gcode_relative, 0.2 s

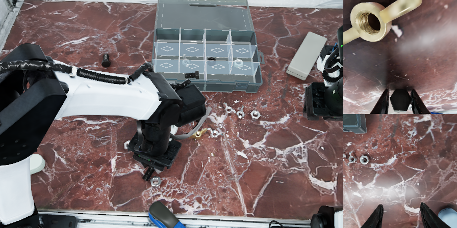R 247 -303 141, 28 -1 -96, 0 -100 1, 49. L 159 51 15, -14 8 -99, -38 -93 -2, 29. Camera -124 -5 708, 53 3 -85, 5 -100 0

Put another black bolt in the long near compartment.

T1 G91 G1 X0.0 Y0.0 Z0.0 A0.0 B0.0 C0.0 S49.7
T2 G91 G1 X1.4 Y-0.6 Z7.0 A-0.1 B-0.1 C-0.5 S15.2
